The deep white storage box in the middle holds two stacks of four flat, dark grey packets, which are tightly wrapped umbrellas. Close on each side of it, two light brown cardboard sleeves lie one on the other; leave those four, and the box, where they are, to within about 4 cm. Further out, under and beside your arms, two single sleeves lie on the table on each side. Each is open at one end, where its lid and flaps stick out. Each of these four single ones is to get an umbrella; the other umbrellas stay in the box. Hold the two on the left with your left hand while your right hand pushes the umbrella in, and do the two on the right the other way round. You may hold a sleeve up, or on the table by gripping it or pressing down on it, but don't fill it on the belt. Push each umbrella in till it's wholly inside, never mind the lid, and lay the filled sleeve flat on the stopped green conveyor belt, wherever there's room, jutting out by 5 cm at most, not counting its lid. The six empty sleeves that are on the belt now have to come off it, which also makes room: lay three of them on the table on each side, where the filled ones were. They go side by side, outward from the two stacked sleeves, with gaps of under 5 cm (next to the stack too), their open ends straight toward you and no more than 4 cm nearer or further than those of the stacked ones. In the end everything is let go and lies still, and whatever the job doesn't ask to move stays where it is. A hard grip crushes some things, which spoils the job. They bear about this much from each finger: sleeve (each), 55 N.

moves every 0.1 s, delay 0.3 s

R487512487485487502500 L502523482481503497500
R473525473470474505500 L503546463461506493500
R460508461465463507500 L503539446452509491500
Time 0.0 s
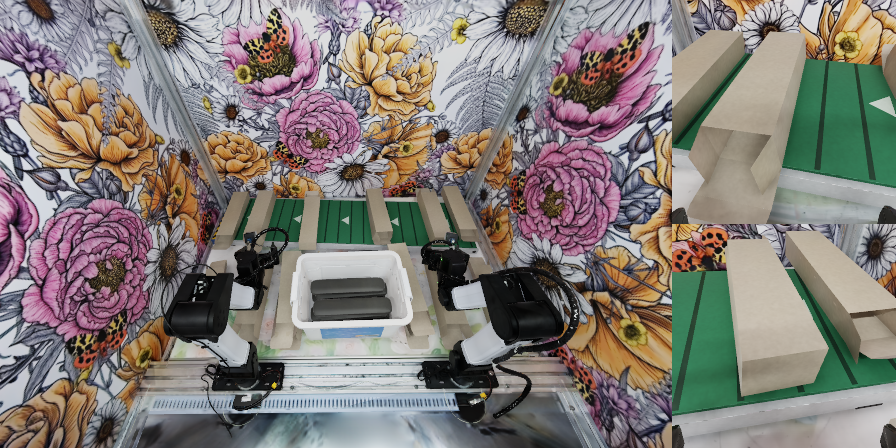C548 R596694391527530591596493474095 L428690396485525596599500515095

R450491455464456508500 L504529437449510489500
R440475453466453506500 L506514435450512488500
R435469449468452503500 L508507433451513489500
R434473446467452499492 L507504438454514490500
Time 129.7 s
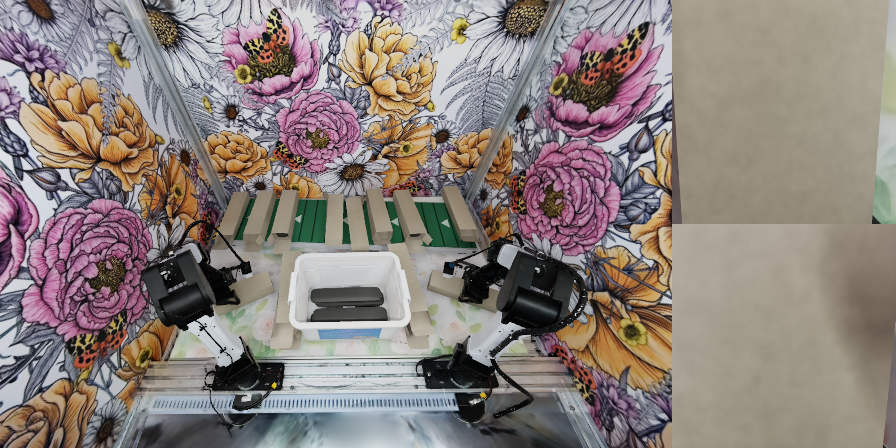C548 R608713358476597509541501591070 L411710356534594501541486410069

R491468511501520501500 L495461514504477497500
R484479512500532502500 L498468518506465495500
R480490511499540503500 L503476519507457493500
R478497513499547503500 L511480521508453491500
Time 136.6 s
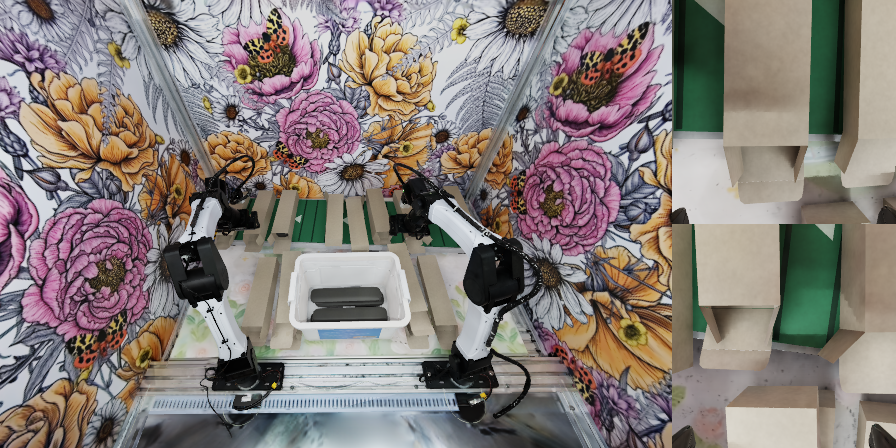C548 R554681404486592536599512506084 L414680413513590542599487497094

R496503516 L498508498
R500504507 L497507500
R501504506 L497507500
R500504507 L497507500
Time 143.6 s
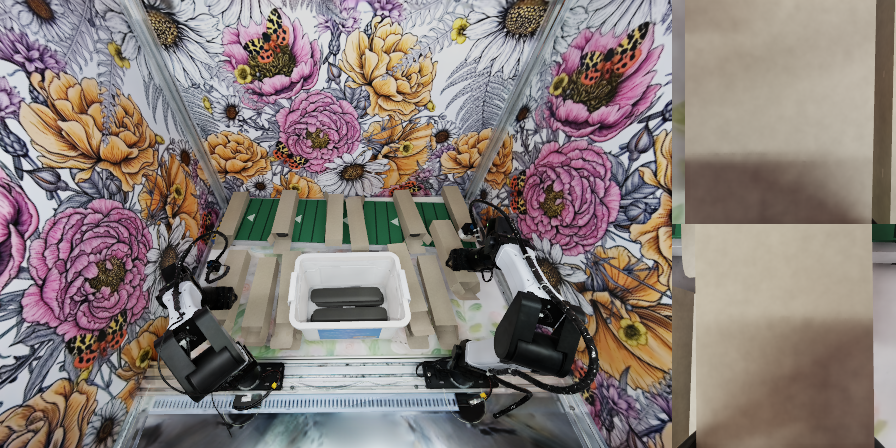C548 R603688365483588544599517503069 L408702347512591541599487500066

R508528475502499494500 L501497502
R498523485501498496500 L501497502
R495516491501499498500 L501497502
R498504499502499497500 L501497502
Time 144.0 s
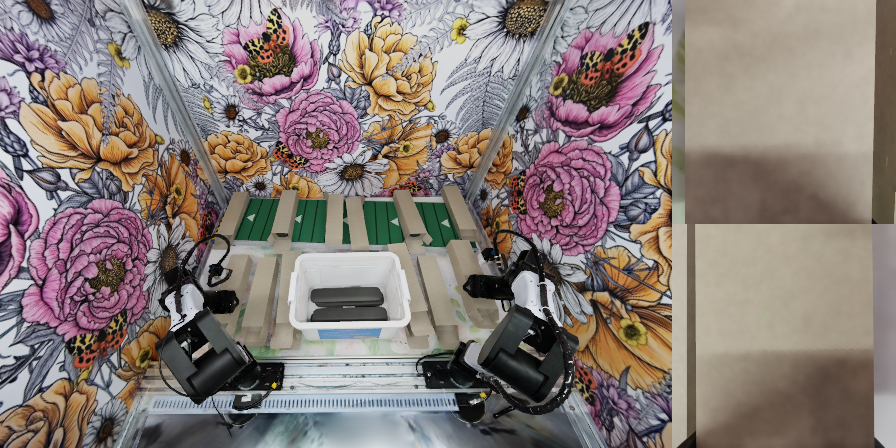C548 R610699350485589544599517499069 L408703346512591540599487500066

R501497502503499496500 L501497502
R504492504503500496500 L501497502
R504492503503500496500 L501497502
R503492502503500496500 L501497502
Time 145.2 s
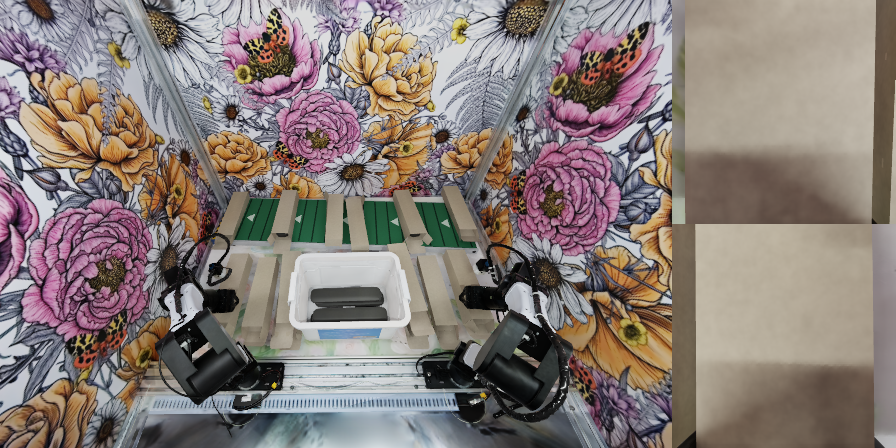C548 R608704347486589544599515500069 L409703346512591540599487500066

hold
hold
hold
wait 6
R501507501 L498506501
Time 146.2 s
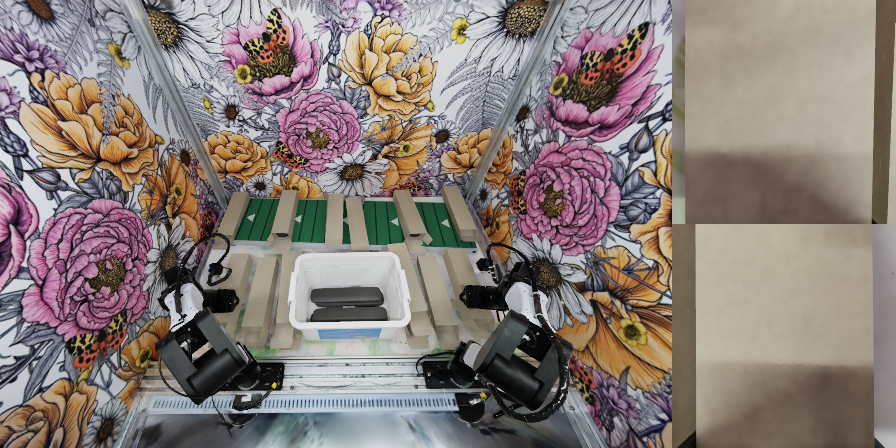C548 R609703348487589544599514501069 L409703346512591540599486500066

R502513502501500499500 L497512501501500501500
R501519501 L498517501
R499524498 L499522499
R497523495498500502500 L501523497
R497518495498500503500 L502521497499500499500
R498511497498500502517 L502516498
R498508497499500501517 L502513497
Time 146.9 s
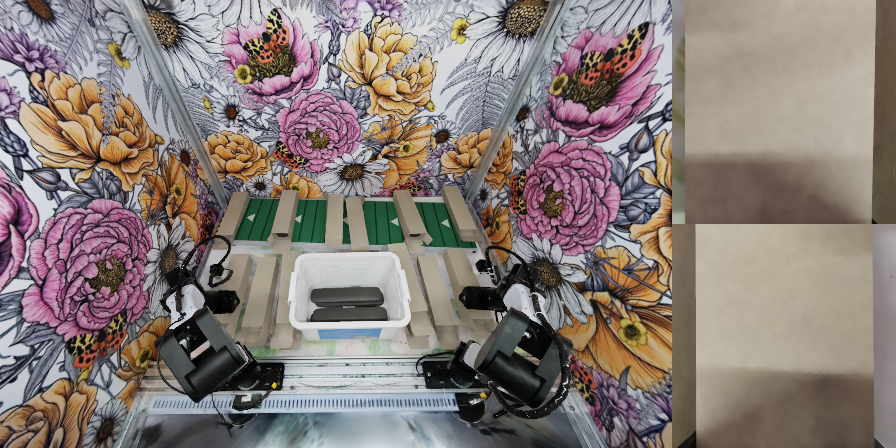C548 R609706348488588545599513501069 L408706347512591541599487500066

R497507497499500501511 L501509497500500499517
R497507496 L501507497499500499517
R493498488497500504500 L501507497499500499511
R490488480495499506500 L501507497
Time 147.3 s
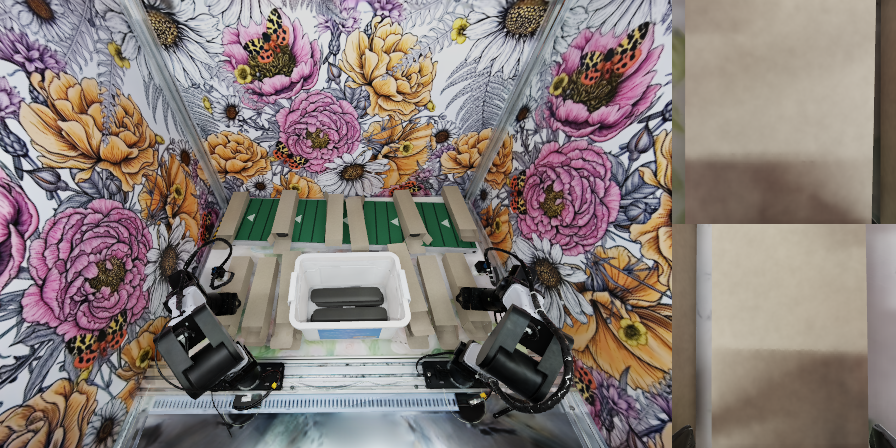C548 R609708349488588545599513501085 L408708347512590541599487500071

R492473480496500506500 L505497490497501497500
R496461484498499504500 L508486482495501495500
R503463501499500500500 L505471481496501496500
R507470514498501498500 L501460484498501498500
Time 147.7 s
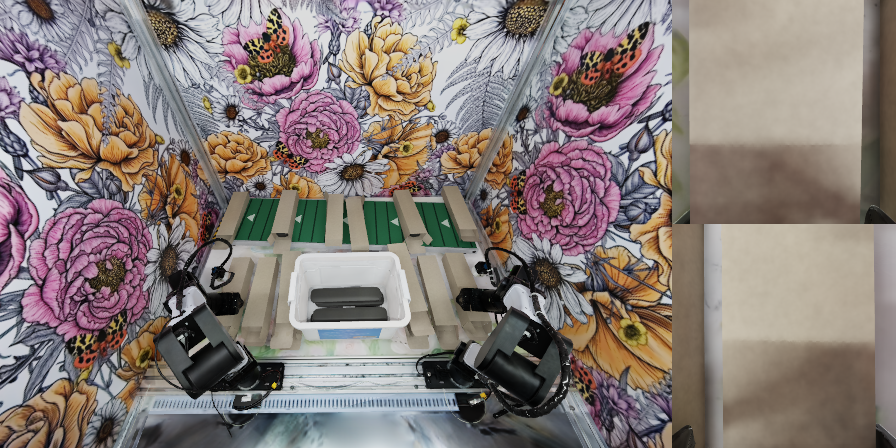C548 R609705346487589543599515500085 L408708347512590541599487500082

R513480538499502496500 L495463499498500502500
R517486556500503494500 L491470512496499504500
R520492568500504493510 L486480535496499507500
R522493572500505492510 L481485553497498509500
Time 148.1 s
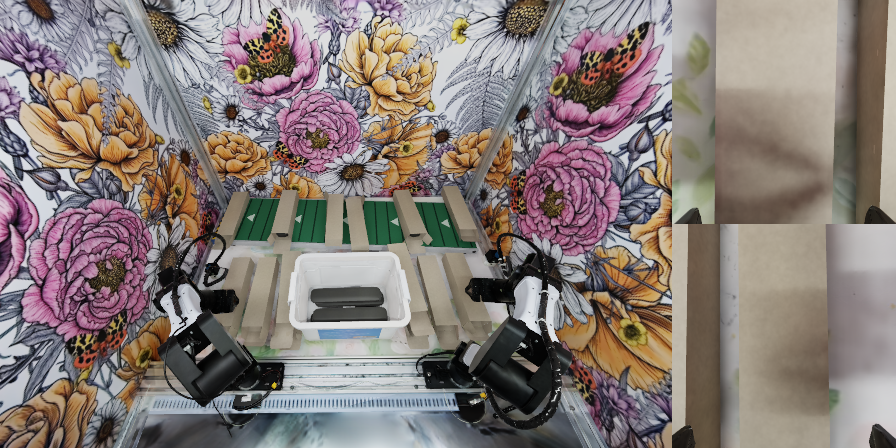C548 R612690351491588546599510501085 L407696345512590542599487501082

R524493573499506493506 L478491563497497510513
R524494571499506493500 L474492568497495512513
R523496568497505493500 L473493568496495512507
R521499565496505494500 L474494566495495511500
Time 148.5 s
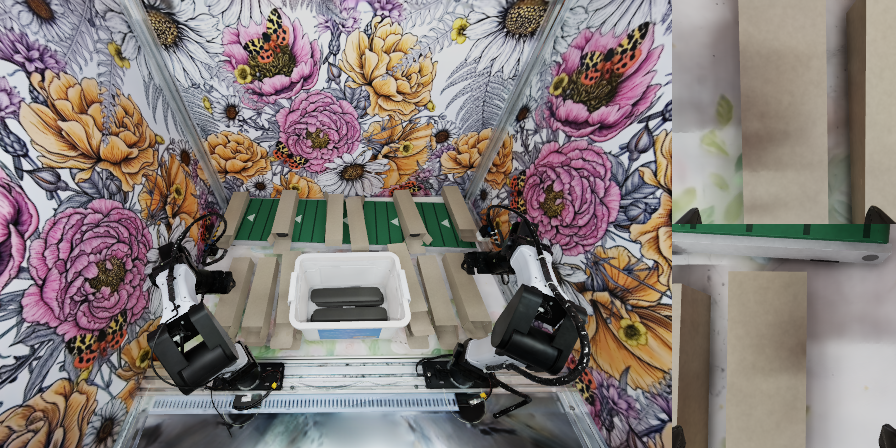C548 R616687374495589544600504502094 L404688360508591540600492496088

R519500563496504494500 L474494564495495511500
R519502560495504494500 L476496562493496511500
R517501553497503495500 L478497559493497510500
R517501548499502496500 L478499557492497510500
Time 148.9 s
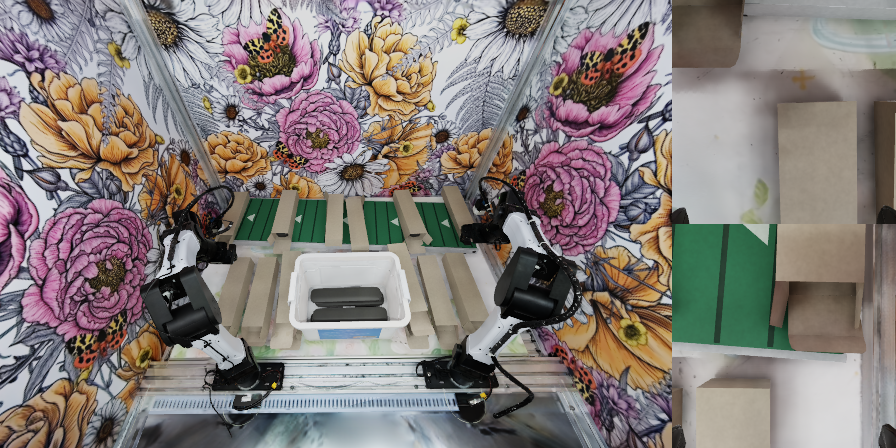C548 R621683396502589545600498501094 L399685381501592538600500496094

R511506524 L479499550495497508500
R507510507497502500500 L480499546498498507500
R502514496496501501500 L486504524498498505500
R502513496496501501500 L491508507497498503500
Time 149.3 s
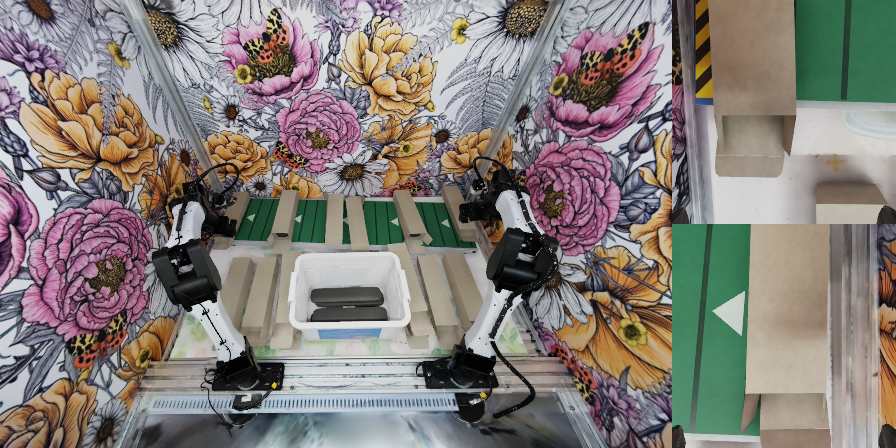C548 R627679418508587548600491500094 L392680408492592538599510496094

R502513497497501501500 L495512495495498502500
R502513498497501501500 L495511495495498502500
R502512498497501501500 L495511497496498502500
R502512498497501501500 L495510498496498502500
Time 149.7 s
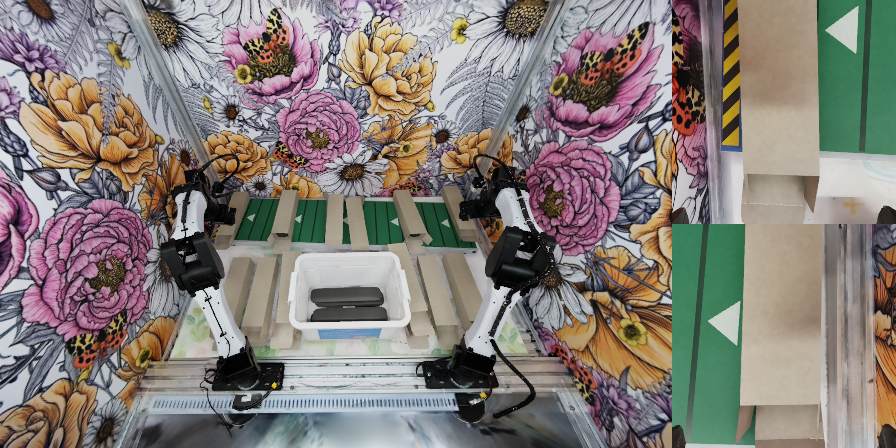C548 R627679417507588547600492500094 L390678415490591540599512497094

R502510498 L495509499497499502500
R501506498 L497508499
R501503498 L498504500
hold
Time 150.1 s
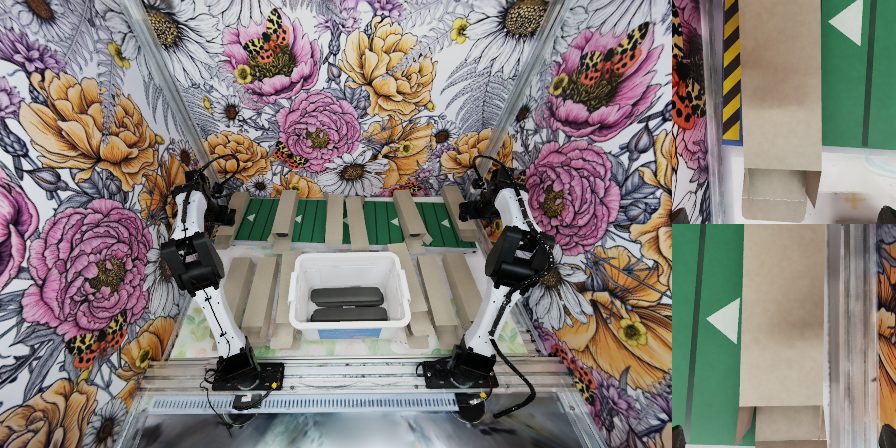C548 R627682417507589545600493500094 L389680414489592537599513497094

hold
hold
hold
hold
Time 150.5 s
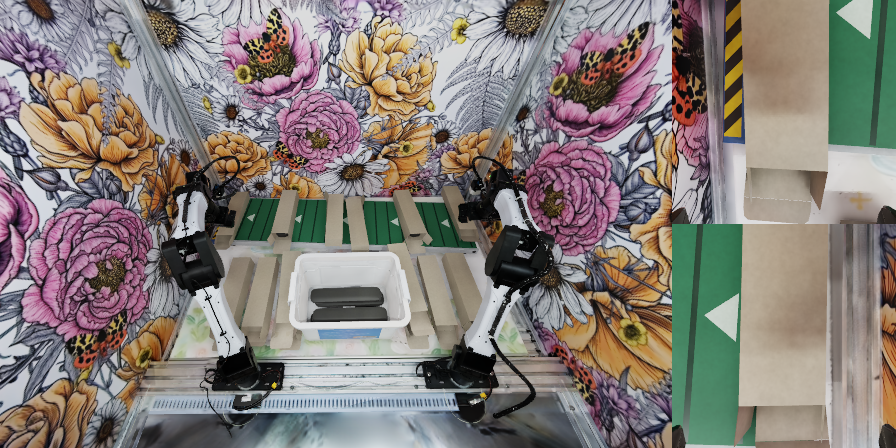C548 R627682417507589545600493500094 L389681414488592536599514498094

R500504510501500499500 L500504513503500500500
R501509521 L500508525506501500500
R503517532502501499500 L499515537507501500500
R504518540504501498500 L498519544508501500500
R503517541505500498500 L496520543508500500500
R503514541506499498500 L495520539508500500500
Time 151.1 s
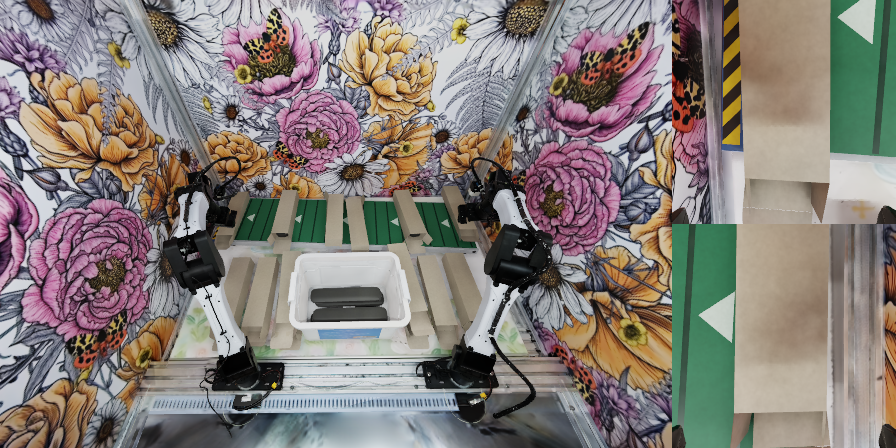C548 R628688420507590542600493499094 L389684418488592537599514497094

R504513537507499498500 L494521531506499500500
R505514531506500498500 L494520526505499500500
R503512524505500499500 L495518520504499500500
R502509521505499499500 L497515516503500500500
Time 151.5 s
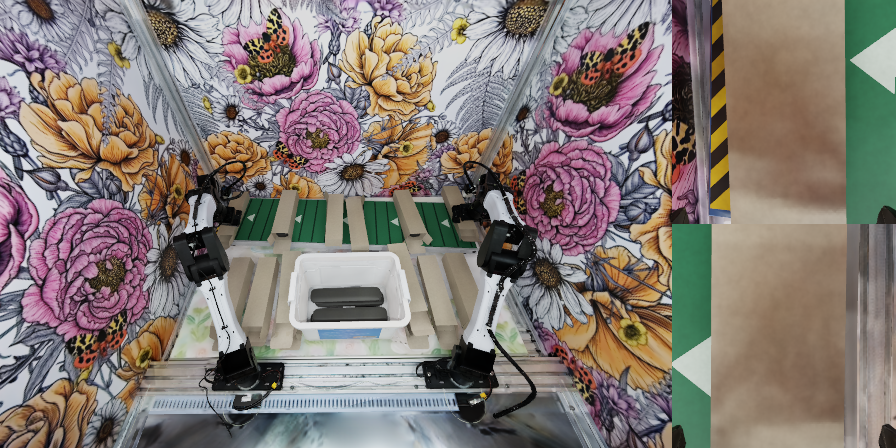C548 R629698430507590542600493499094 L387695428488591540599515497094

R500503516504499499500 L498509511
R499498513504499499500 L499503508503500500500
R499493511504499499500 L500498506
R499490510505499499500 L501498504
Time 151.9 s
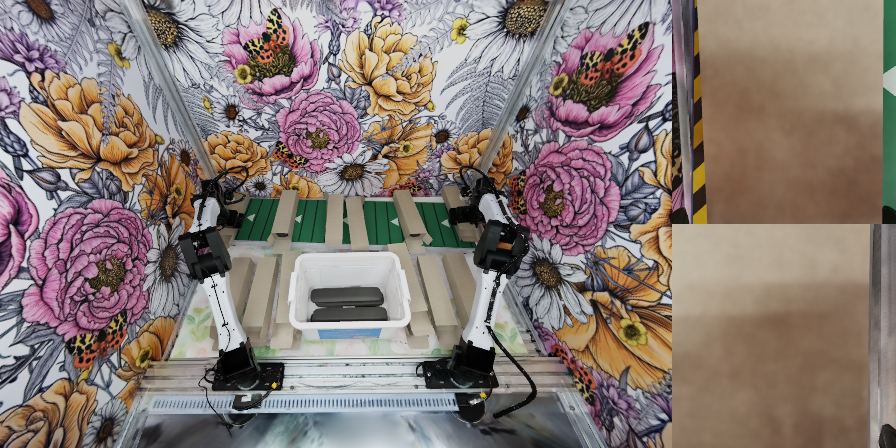C548 R630705432507591541600493498094 L386702432488591539599514497094

R499490510505499499495 L501498503502500499495
R498490510505499499495 L501498503501500499495
R498490509504499499490 L501498502501500499490
R498491508504499499492 L501498503501500499492
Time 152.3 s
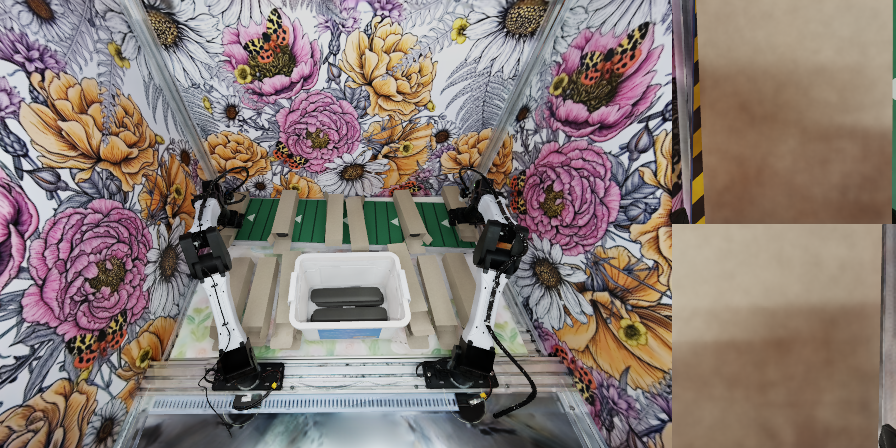C548 R630706433507591541600493498093 L386702432487591540599515497093

R498491508503499499495 L501499502501500499495
R499492507503499500500 L501499502
R500492505 L501499501
R500497502
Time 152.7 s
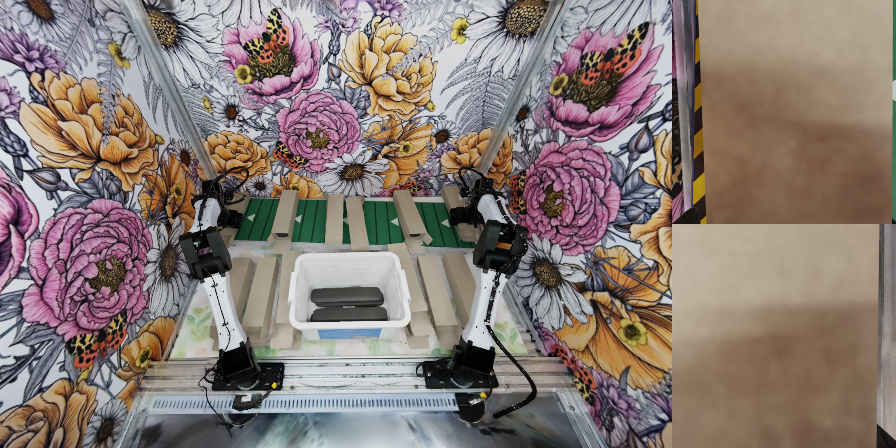C548 R630706434507590542600493499083 L386702433487591540599515497083

R499501500500500500495 L500499501501499500495
R499501500500500500495 L500499501501500500495
R499501500500500501490 L500499501501500500490
R499501499500500501490 L500499501500500500490
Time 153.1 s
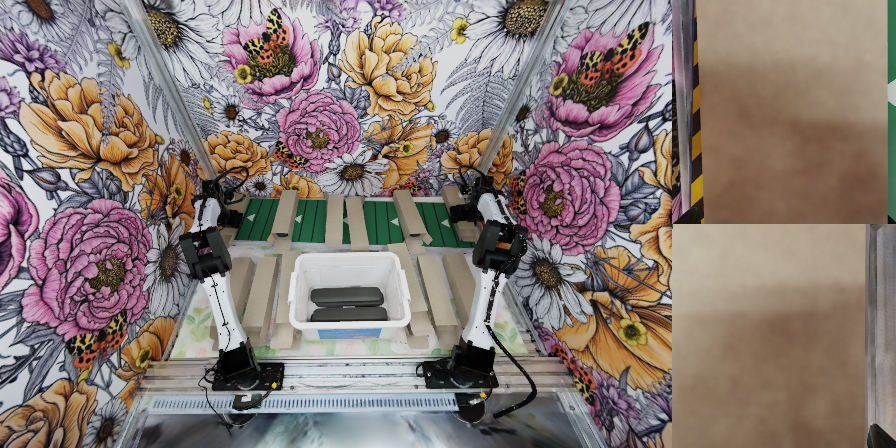C548 R630703435508589545600492499080 L386702433488591541599514497081

R499501499500500501490 L500500500500500500490
R500501499500500500490 L499500500500500501490
R500501499500500500495 L499500499500500501490
R500501499500500500495 L499500499500500501495
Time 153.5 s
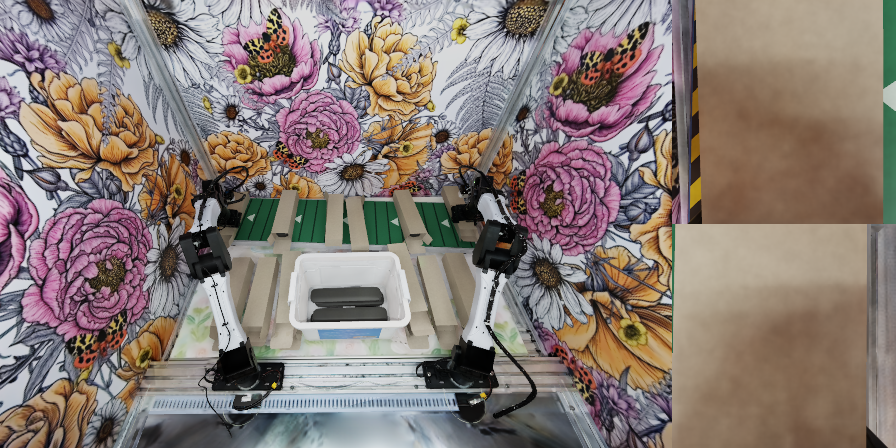C548 R630703435507589545600492499070 L386702433488590541599514497069

R500501499499500500495 L499501499500500501495
R499490496499500500505 L499488495499500500495
R499478494498500501500 L500476491499500500505
R502468489501499501500 L498467486501500500500
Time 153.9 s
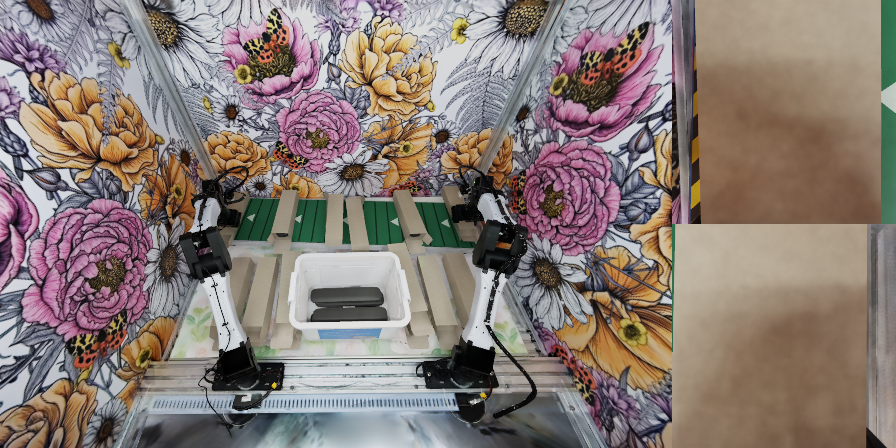C548 R630703436507589545600492499070 L386702433488590542599514497069

R505458486504499501500 L495460482503501500500
R509460471508498500500 L491458470507502501500
R513457459513497498500 L487457459510502501500
R517462441514497498500 L484467441510502501500
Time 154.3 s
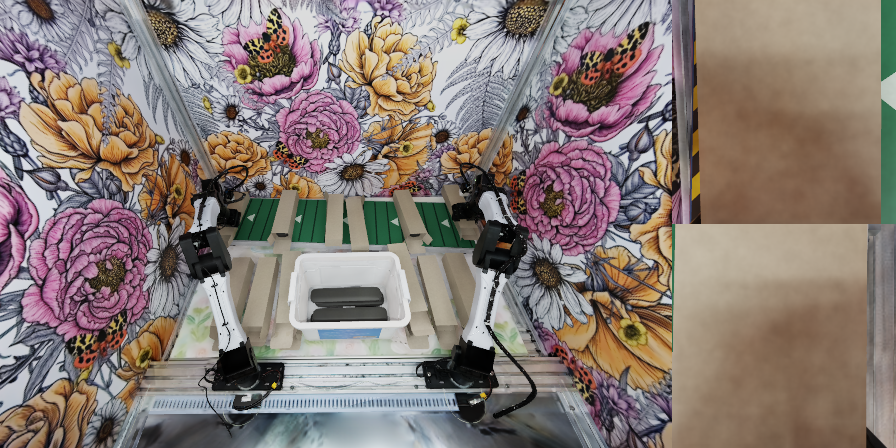C548 R629700435506589545600493499070 L386700432489591540599513497069

R519466437516497497500 L482475436511502502500
R515475432514496497500 L487485430509503501500
R510483429512495498500 L490490429508504501500
R507489428510495499500 L492493429507505501500
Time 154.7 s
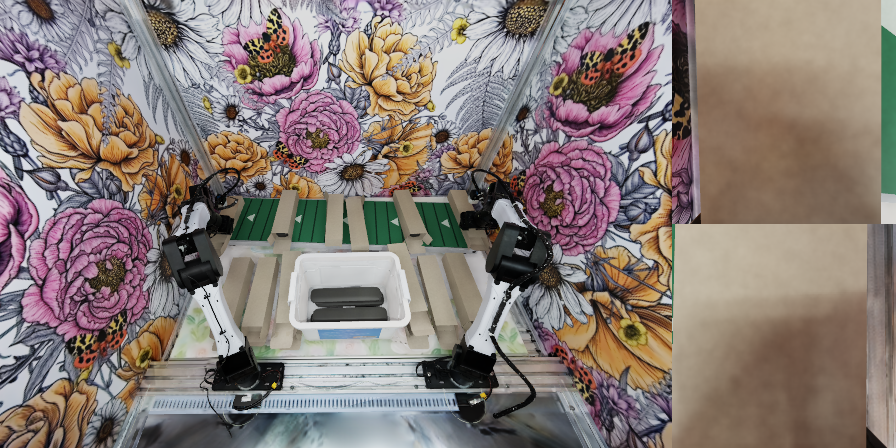C548 R632695413503587548600497498070 L384695411490590542599511499069

R505491426510494499500 L494494428506506500500
R502494425508494500500 L496497428505506500500
R499497424506494500500 L499500428503506500500
R495503431502494500500 L503504432502505500500
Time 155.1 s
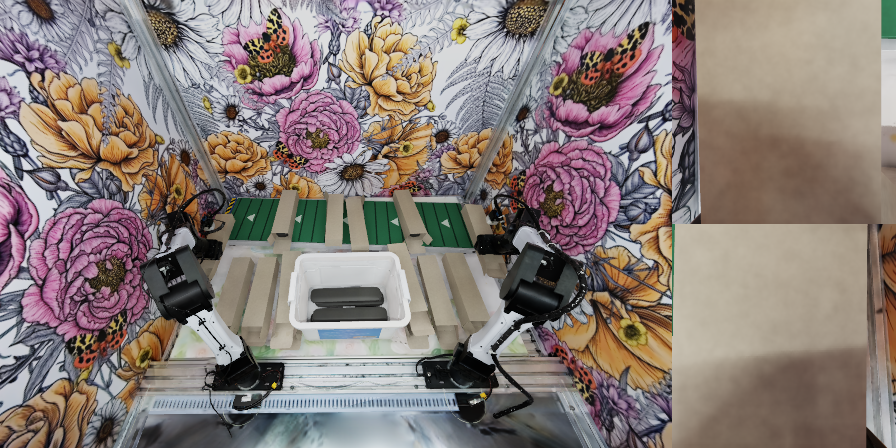C548 R635695385502585553600500496070 L382696384492590542600509500069

R491510435497493500500 L506507437500505499500
R489519445491493500500 L509508446499504499500
R488525451487494500500 L511509453498504499500
R489521467489494500500 L510507465499503499500
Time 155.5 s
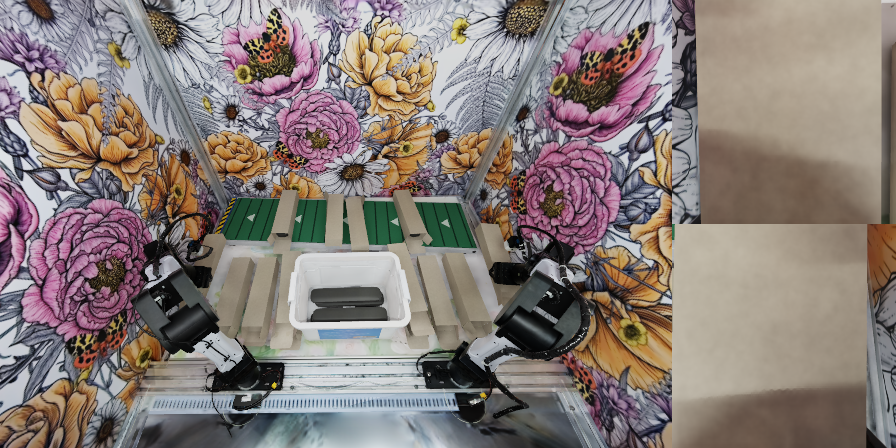C548 R638696360503583555600501494070 L380699361492590543600508501069

R492515478491496500500 L508505474499502499500
R496506488495497499500 L507501486
R497502492496498499500 L507499493
R497502492497498500500 L507498496
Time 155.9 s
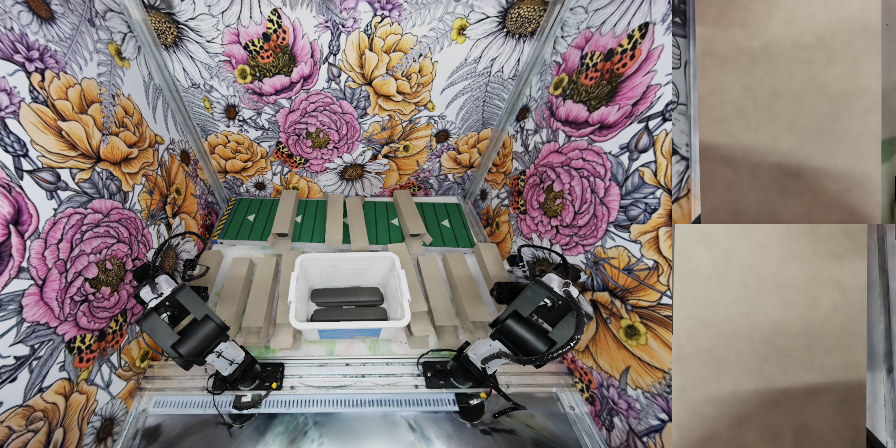C548 R635703350499588547600502498070 L381702348492591540600508502069

R497501493497498500500 L506497496
R497501493 L507497496
R497501493 L507497496
R498501494 L506498496
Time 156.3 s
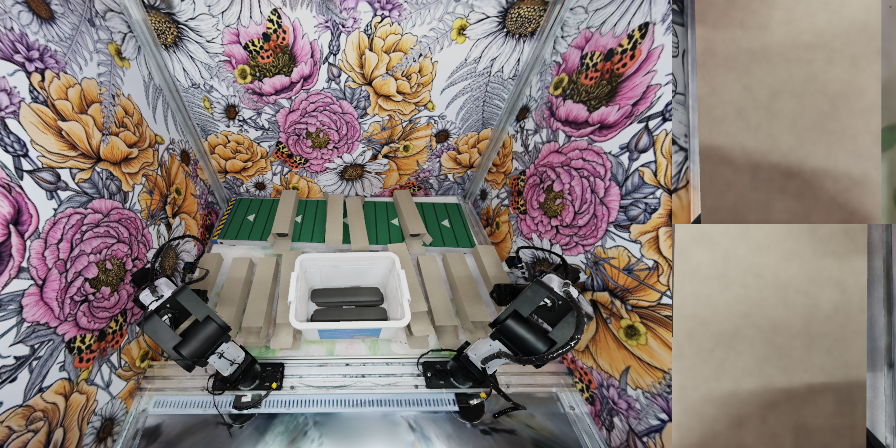C548 R635703350500589546600501499070 L381703347492591540600508501069

R498500496 L505500497
R499499498 L503501499
hold
hold
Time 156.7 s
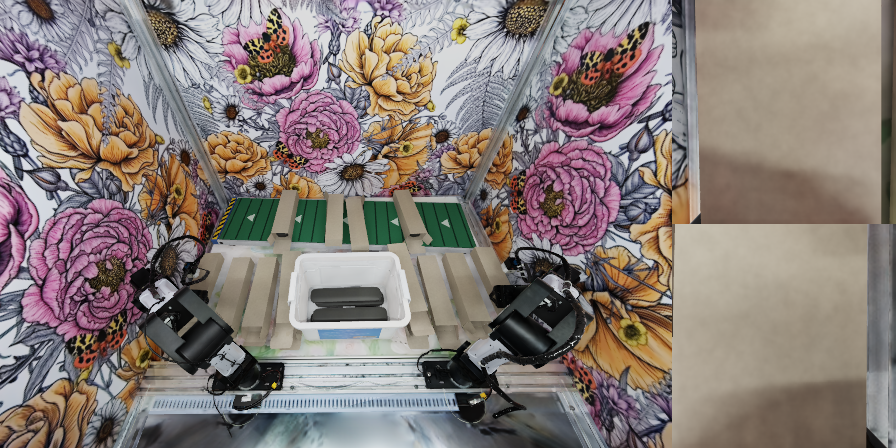C548 R634704348498590545600502500070 L382702346493591540600508500069

hold
hold
hold
hold
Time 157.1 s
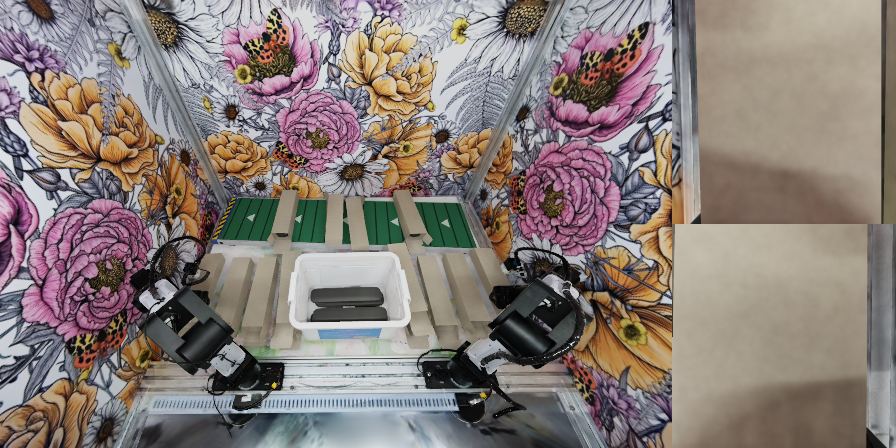C548 R634704348498590544600502501070 L383702346494591540600507500069

R502506501 L499505501
R503512502501501499500 L498511501501500501500
R503517502 L498516501
R502521502 L497518502
R503520502 L496516503
R502519502500500501500 L496514503500500501500
R502513502 L496510502
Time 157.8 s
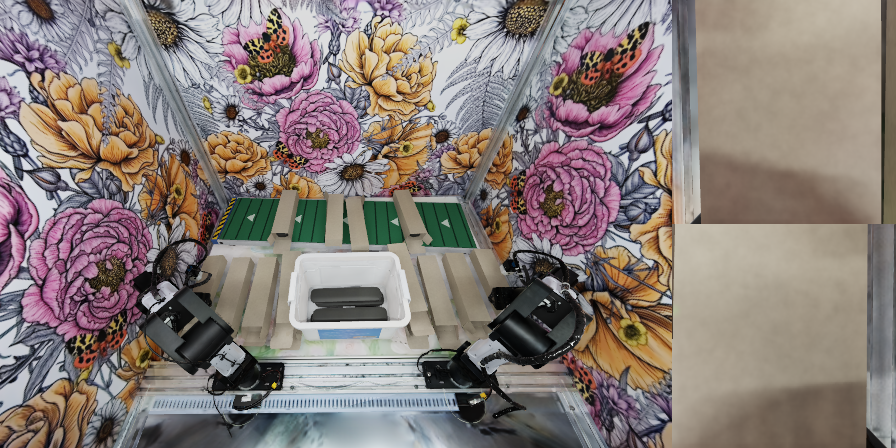C548 R634707348499590545600501501070 L384706345495591540600506500069

R502509502 L496506503
R501505502500500500517 L496503502500500501517
R501504502500500500517 L495501502500500501517
R500504501500500501511 L496502502500500501511
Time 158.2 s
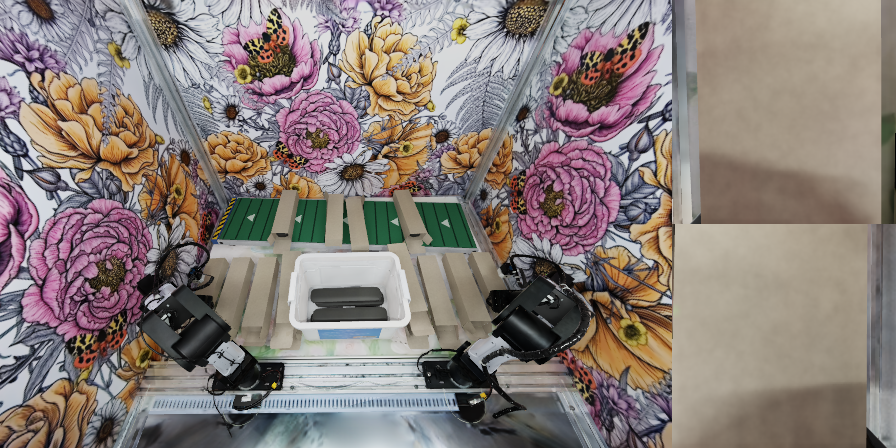C548 R634710348499590544600501500070 L384709346495591540600506500069

R500505500 L496502502
R495495495498500503500 L501492496499500499500
R490485489497500506500 L506482490498500496500
R489471485497499506500 L508468486497500496500
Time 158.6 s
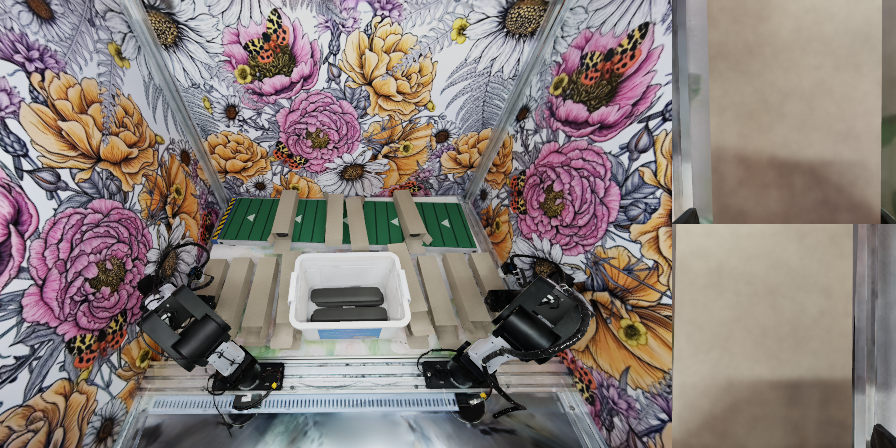C548 R635710348500589545600500500086 L384709346494591540600507500084

R491458485499499505500 L507456486498501497500
R490452488499499504500 L508450488
R487451489499499505500 L511450487498500497500
R483452493499499505509 L514451491498500497511
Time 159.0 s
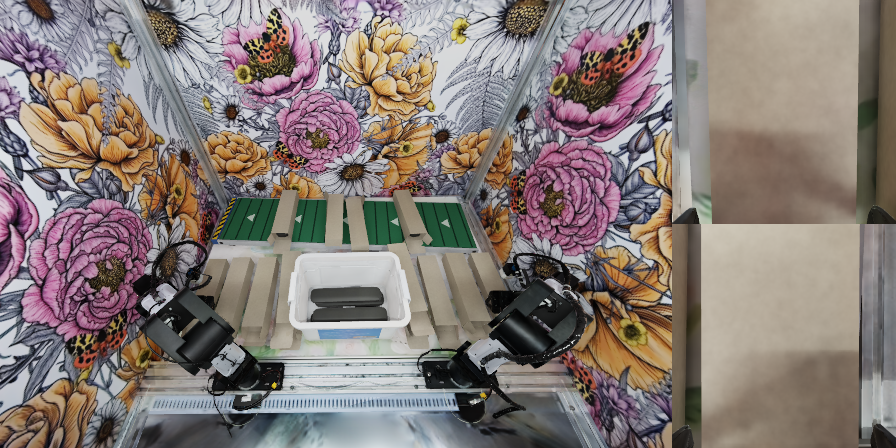C548 R634703344498590543600502499086 L385701343496592539600505500084

R483452496499499504509 L514451493498500498511
R488460501500499502505 L509458499499500500506
R495467504502500500500 L503465502500500502500
R496482504 L502480503
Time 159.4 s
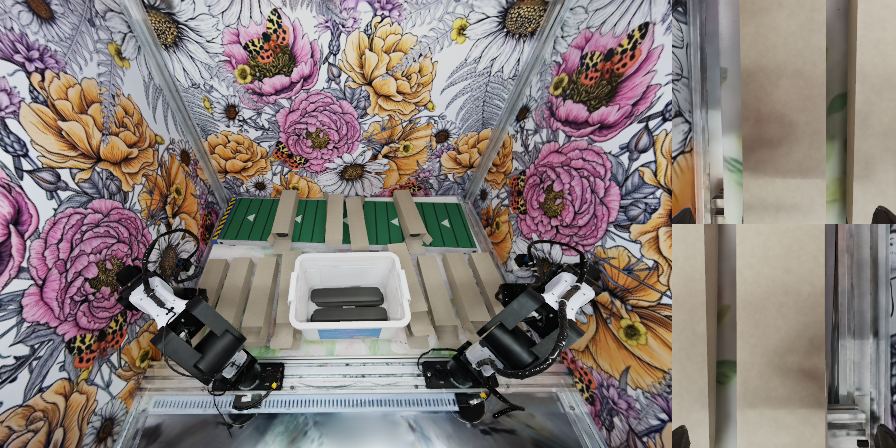C548 R633687342500590543600501499094 L387685341495591540600506500094

R496491503 L501490501
R497495503 L501495500
R498495504 L500496500
R499495504 L499496501
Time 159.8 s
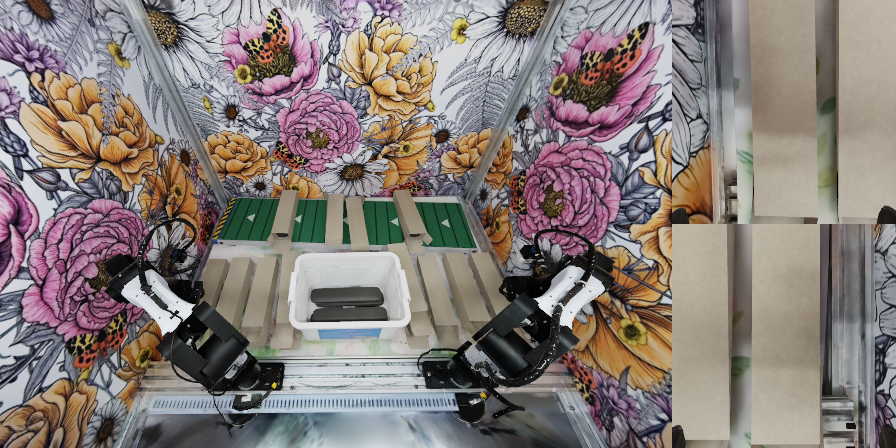C548 R632680342501590544600499500094 L387677341494591541600507498094

R499495504 L498495502
R500496504 L498495501
R500497503 L497496500
R500498502 L498499499
